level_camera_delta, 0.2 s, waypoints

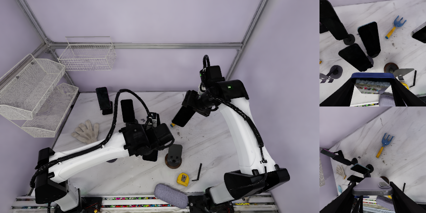R 145 486 402, -23 85 47, 90 37 -23, 71. L -32 588 297, 6 81 58, 99 2 -13, 71. Camera 795, 1 77 64, 100 -1 0

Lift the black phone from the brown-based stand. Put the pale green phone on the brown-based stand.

R506470534518502507487 L562493499507496500486
